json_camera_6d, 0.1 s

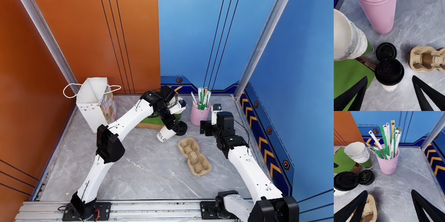R 223 61 821, -4 -25 97, 100 -4 3, 91. L 27 53 885, 39 44 81, 44 68 -59, 93. Camera 858, 0 -65 -76
{"right": {"position": [0.223, 0.061, 0.821], "rotation": [-0.026, -0.967, -0.252, 0.999, -0.036, 0.032], "gripper": 0.091}, "left": {"position": [0.027, 0.053, 0.885], "rotation": [0.804, -0.590, -0.072, 0.445, 0.677, -0.586], "gripper": 0.093}}

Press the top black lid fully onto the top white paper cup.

{"right": {"position": [0.223, 0.061, 0.821], "rotation": [-0.026, -0.967, -0.253, 0.999, -0.034, 0.030], "gripper": 0.092}, "left": {"position": [0.036, 0.058, 0.898], "rotation": [0.804, -0.590, -0.074, 0.445, 0.679, -0.583], "gripper": 0.093}}
